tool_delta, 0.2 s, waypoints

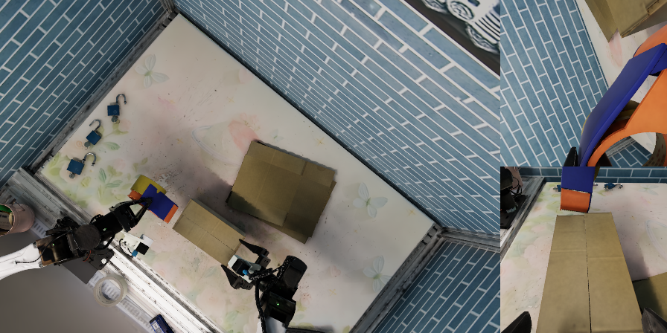R -44 1184 -161, -74 42 52, 58 0 82, 82. L -280 1121 -10, 77 34 54, -43 90 5, 14. Camera 1355, 0 100 8, 100 0 0

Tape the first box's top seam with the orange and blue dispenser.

R502500500501502500501 L487431478529499490486
